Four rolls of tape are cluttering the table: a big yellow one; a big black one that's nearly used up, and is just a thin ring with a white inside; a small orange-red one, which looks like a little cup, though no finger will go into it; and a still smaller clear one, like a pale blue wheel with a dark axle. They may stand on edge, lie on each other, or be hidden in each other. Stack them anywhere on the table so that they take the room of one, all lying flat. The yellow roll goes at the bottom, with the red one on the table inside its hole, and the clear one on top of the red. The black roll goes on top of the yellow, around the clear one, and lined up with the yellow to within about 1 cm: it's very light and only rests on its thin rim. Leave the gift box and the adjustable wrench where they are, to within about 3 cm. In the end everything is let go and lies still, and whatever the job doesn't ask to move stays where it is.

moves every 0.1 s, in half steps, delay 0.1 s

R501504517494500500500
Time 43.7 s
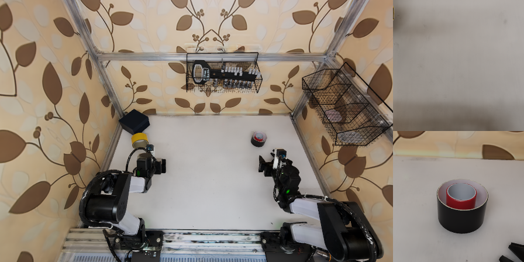C551 R586694372501525597600497500093 L442714379502560580600500498094

R502510532485500501500
R503518573468502502500
R505518607459500503500
R507526618450502505500
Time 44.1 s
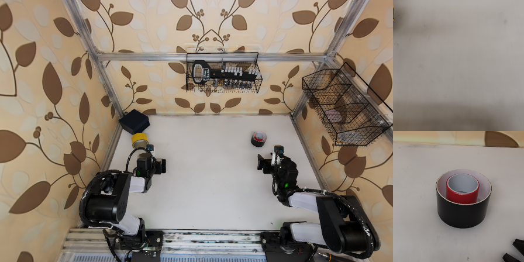C551 R586696378501534594600496500093 L442715379502560580600500498094

R507542606443502506500
R504550577445500507500
R503550556449500506500
R503542530460500506500
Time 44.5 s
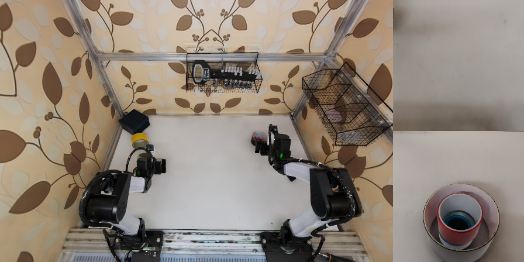C551 R587699398502554584600497500093 L442715379502560580600500498094

R501532517470502507500
R501520504481502506500
R501508503490502505500
R501500504494500504500
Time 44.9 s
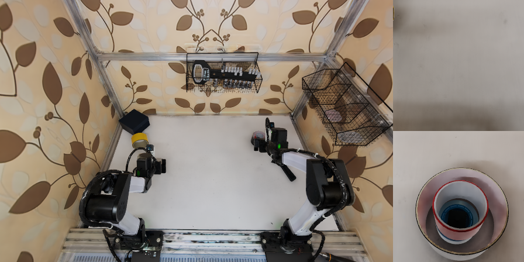C551 R587704400502565576600497500093 L442715379502560580600500498094

R499494508
R501492511
R501492511
R499492508
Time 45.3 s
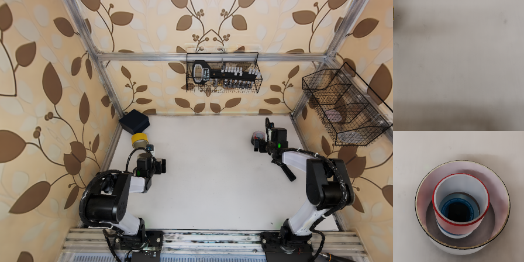C551 R587704400501567574600498500093 L442715379502560580600500498094

R498496506
hold
hold
hold
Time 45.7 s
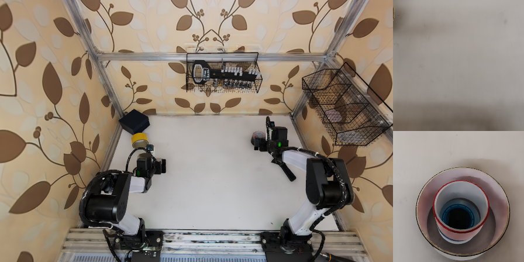C551 R587704401501567575600499500093 L442715379502560580600500498094

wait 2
R502510513
R504522527
R506538544
R508544558
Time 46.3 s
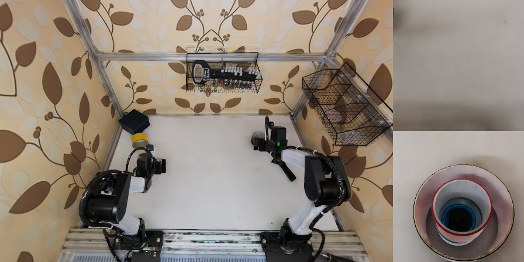C551 R587707403500569573600500500093 L442715379502560580600500498094

R506536563508500501500
R504524565511500499500
R501514559513500500500
R501510559511500499500
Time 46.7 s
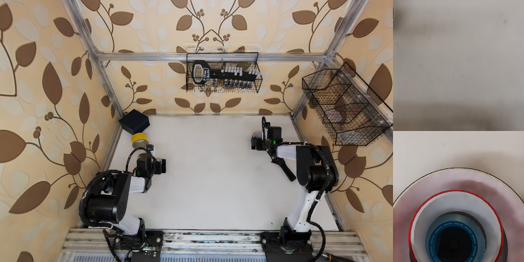C551 R588717410501570571600500499093 L442715379502560580600500498094

R501506547511500499500
R501504536509500499500
R501496522509500499500
R501492515507500498500
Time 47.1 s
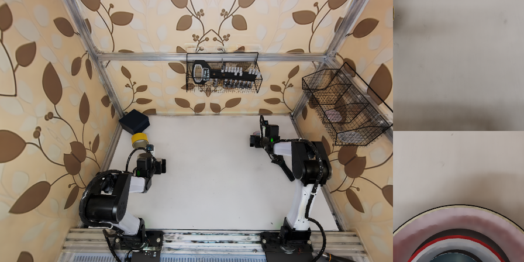C551 R588720417501569572600500499093 L442715379502560580600500498094

R501488511507500498500
R501490511507500498500
R501492509507500498500
R501492509507500498500
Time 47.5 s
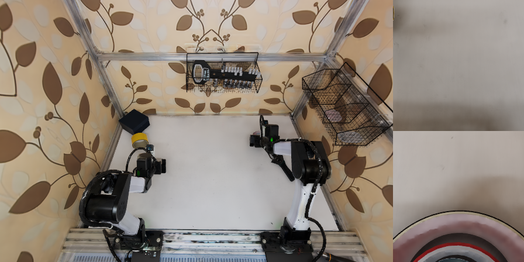C551 R588719417501568573600500499093 L442715379502560580600500498094

R502494507
R501498503
hold
R501504498
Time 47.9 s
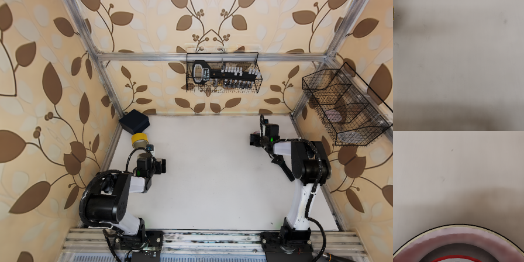C551 R588718419501566575600500499093 L442715379502560580600500498094

R501506496
R501506496
R499504496
R499504496
R499504496
R501504496
R499504496
R499504496
R499504496
R501504496
R501502496
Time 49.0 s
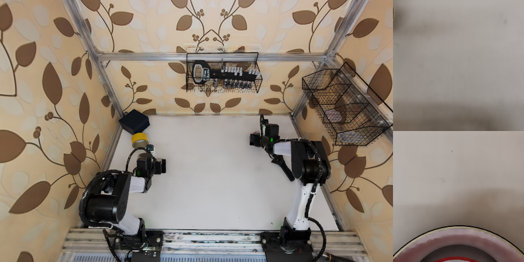C551 R588718419501566575600500499093 L442715379502560580600500498094

hold
hold
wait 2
R500500500499500502460
R500500500499500502460
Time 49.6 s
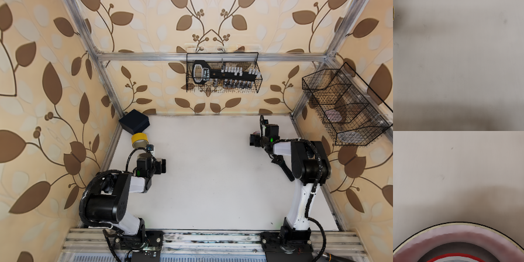C551 R588718418501566575600500499081 L442715379502560580600500498094

R500500500500500500460
R500500500500500500460
R500500500500500500460
R500480500
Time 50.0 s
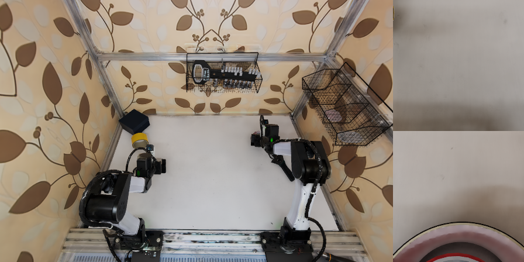C551 R588718418501566575600500499081 L442715379502560580600500498094

R500460500
R500428500
R500396500
R498364506
R494344513508498501490
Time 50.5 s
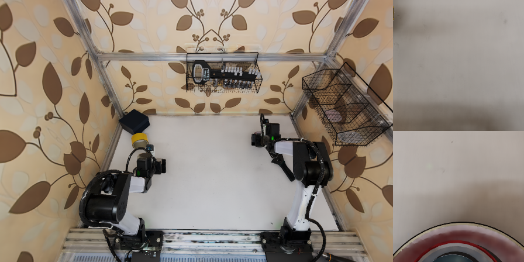C551 R588715417501569572600500499081 L442715379502560580600500498094

R449384500508486501490
R408436484504474501490
R363494467500462500490
R332526459500454500490
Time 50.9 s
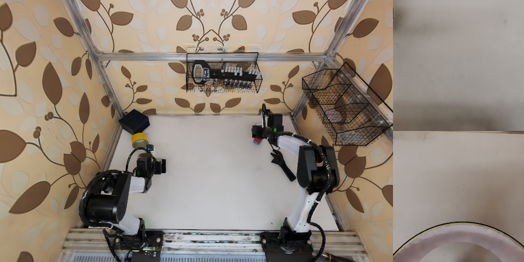C551 R583700418497567575600499504081 L442715379502560580600500498094

R339532459502454501490
R354518475509458503490
R403522495513470504490
R439544505513482504490
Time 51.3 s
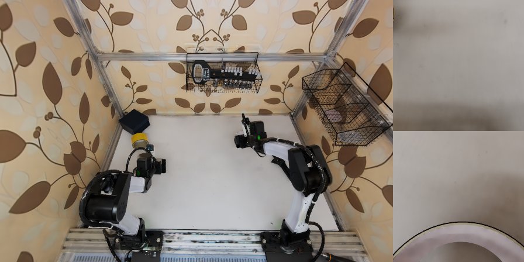C551 R558708409481570569596499527081 L442715379502560580600500498094

R472554508509490503490
R482548509508494503490
R485522514509496505490
R484506516511496506490
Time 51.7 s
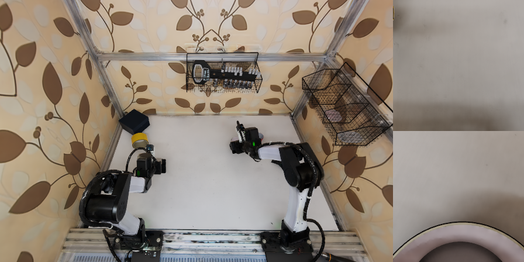C551 R555718409478569568595499531081 L442715379502560580600500498094

R486506510507496504490
R486504504505496504490
R489504503
R489504501
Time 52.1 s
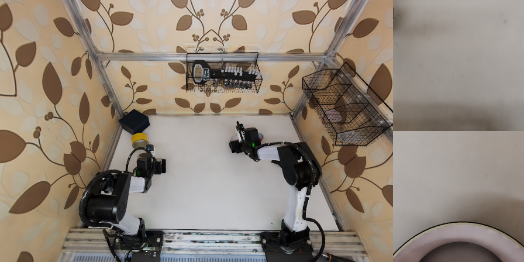C551 R554718410477567571595499531081 L442715379502560580600500498094

R489504501
R489504501
R489504501
R492504499
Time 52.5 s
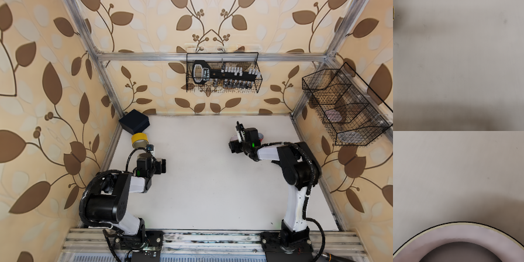C551 R554718410476566571595500532081 L442715379502560580600500498094

R492504497
R495504496
R497504497
R499504497
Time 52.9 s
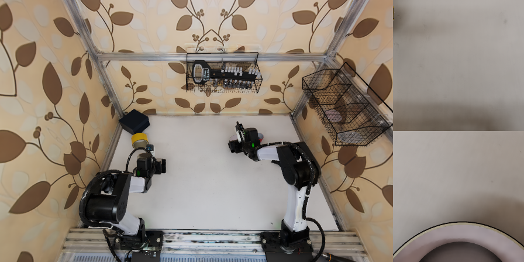C551 R553718411476565572595500532081 L442715379502560580600500498094

R499504496
R499504497
R499504496
R499504497
R501504498
R501504498
R501504498
R501504498
R501504498
R501504498
R501504498
R501504498
R501504498
R501504498498500499514
R501502498498500499513
R501502498498500499512
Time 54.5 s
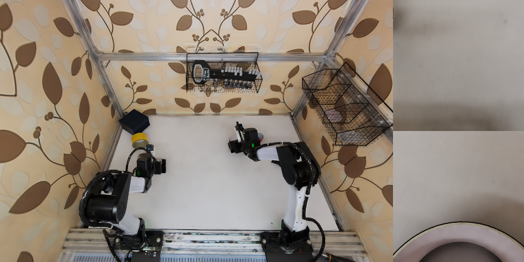C551 R553720410475567570594500533092 L442715379502560580600500498094

R501492503
R502482507506500500500
R501482509506500500500
R501482509506500500500 L495496503503504509460
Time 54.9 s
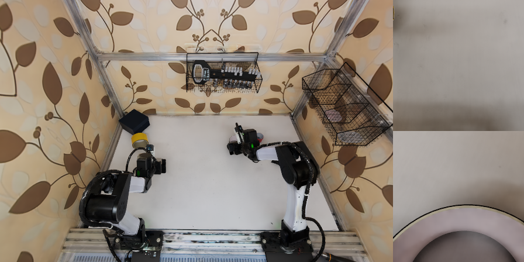C551 R553721409475568569594500533093 L442715379502560580600500498094

R501482509506500500500 L492492504505508516460
R505470497506500500500 L480484510513516536466
R509456486506502502500 L472474514518524552486
R515434467506502502500 L460468518525530570493
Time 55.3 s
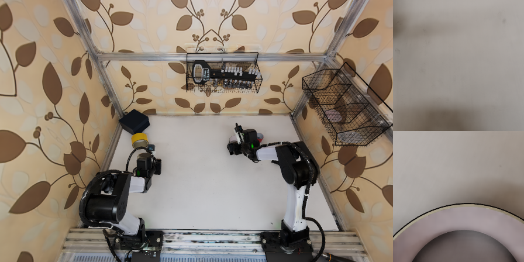C551 R553721408475568569594500533093 L441714380501558581599509493044

R518414458506502502500 L458466520528534581500
R523406451506502502500 L457464522531536586500
R526412447 L459458522532538588500
R545422460492508499492 L462450525534542589500
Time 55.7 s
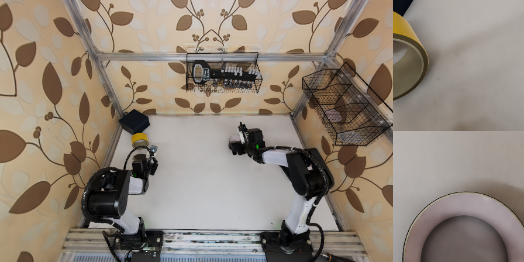C551 R555709402475565571594500533093 L434711382494548587588544482041

R559428475482514496492 L467444525536544590500
R599442507468528496495 L472442527536546590500
R627448536458538492500 L475444523536548590500
R634478540454542493500 L480444523536548590500
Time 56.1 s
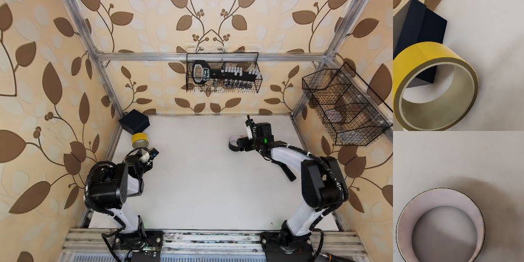C551 R564697401480570569596500527085 L426706386493535593558577475041

R628526528447542493500 L482440523537548590500
R599574499445534494500 L487438525537548586500
R580580488451528496500 L490438524537546580500
R555556487465522497500 L496448518530540567500
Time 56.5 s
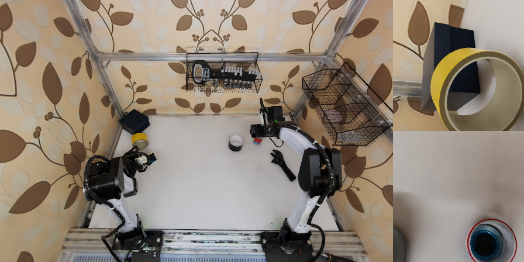C551 R582696410494581558600501509085 L420701389500522598519596478041

R540530494478518497500 L502460513525534557500
R527512496488512498500 L508470507518528542500
R520506498492510497500 L509478505513522530500
R518504497494508498500 L510486501511514518500
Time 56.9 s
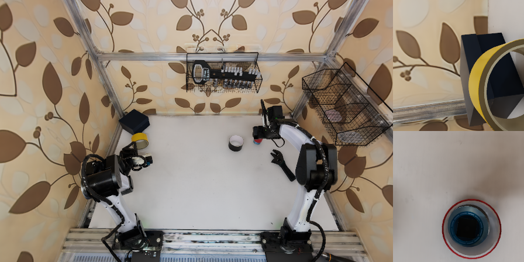C551 R586701409498587550600500503085 L418696391509513599491599488041

R517504499494508498500 L508490501507510511500
R517504499496508501500 L508494501504508506500
R516502501496508499500 L506494500505506504500
R515502501496506499500 L504496499503506503500
